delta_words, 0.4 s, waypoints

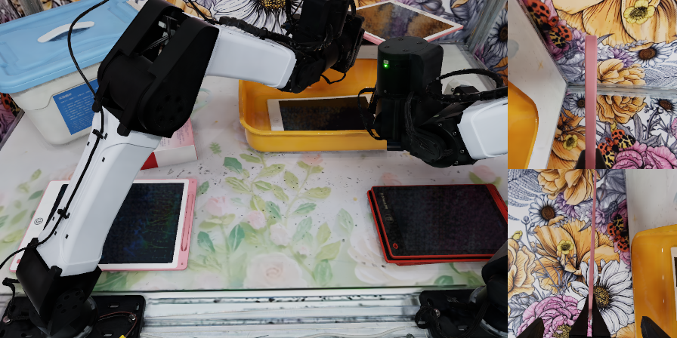R 246 354 549, 31 14 94, -9 99 -12, 73. L 198 363 688, 57 17 80, 12 -98 12, 5. Camera 547, -1 75 67, 100 1 0

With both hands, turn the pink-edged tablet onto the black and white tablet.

R right 10 down 7 away 73 tipaway 0 open 1 L right 0 tipaway 0 close 5
